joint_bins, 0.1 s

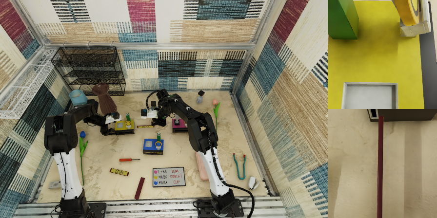R joints 27 134 115 -55 -30 -63, 426 -3 71, -3 55 -84, 100 5 0, 3. L joints 3 129 92 -49 42 88, 436 217 31, 7 -67 -74, -100 -8 -2, 77. Camera -116 -60 887, 62 -1 -78, -3 -100 -1

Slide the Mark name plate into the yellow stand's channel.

128 128 128 128 128 128 0 128 128 128 129 129 129 199
